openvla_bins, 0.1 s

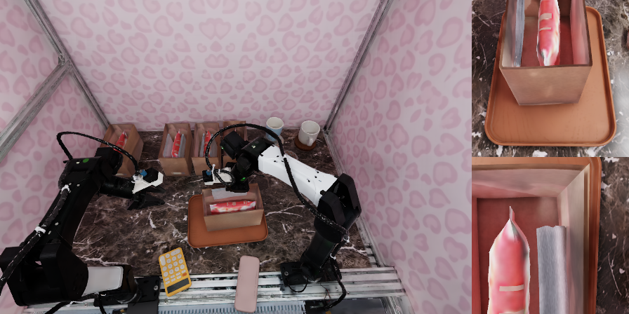R -25 109 801, -37 54 75, -15 -83 53, 6. L -237 126 719, 77 32 55, 11 78 -61, 39. Camera 881, 1 -61 -79

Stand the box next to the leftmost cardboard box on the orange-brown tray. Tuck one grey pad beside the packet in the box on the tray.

128 134 135 128 129 127 5 128 128 128 128 128 128 109
